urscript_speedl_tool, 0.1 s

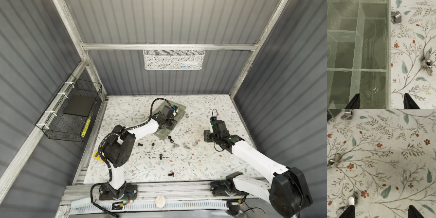R 298 764 421, -2 77 63, 100 0 4, 58. L 58 767 511, 38 76 53, 82 0 -58, 50. Camera 880, 0 77 63, 100 0 0

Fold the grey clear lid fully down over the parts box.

speedl(in_tool([0.000, 0.000, 0.000, 0.00, 0.00, 0.00]), a=5) # right
rq_move(96) # right
speedl(in_tool([-0.013, 0.008, 0.021, -0.03, 0.01, 0.02]), a=5) # left
rq_move(123) # left
